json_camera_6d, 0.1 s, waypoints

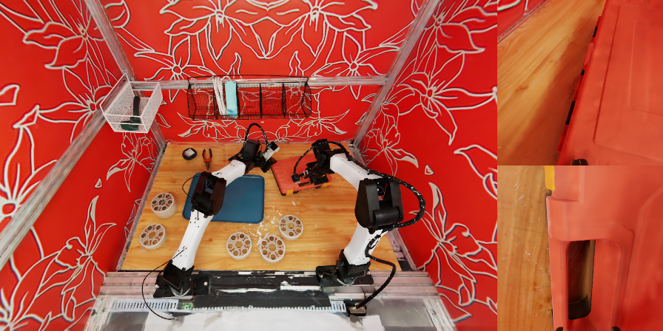R 290 63 941, -7 39 92, -26 -90 36, 29. L 133 -21 1042, 78 -1 62, 46 68 -57, 2. Camera 865, -2 -64 -77
{"right": {"position": [0.290, 0.063, 0.941], "rotation": [-0.963, 0.215, -0.164, -0.261, -0.896, 0.359], "gripper": 0.029}, "left": {"position": [0.133, -0.021, 1.042], "rotation": [0.417, -0.731, -0.540, 0.459, 0.682, -0.569], "gripper": 0.002}}

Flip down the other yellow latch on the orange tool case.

{"right": {"position": [0.252, 0.073, 0.937], "rotation": [-0.976, 0.181, -0.125, -0.216, -0.896, 0.387], "gripper": 0.028}, "left": {"position": [0.128, 0.002, 1.058], "rotation": [0.458, -0.762, -0.459, 0.477, 0.646, -0.596], "gripper": 0.001}}
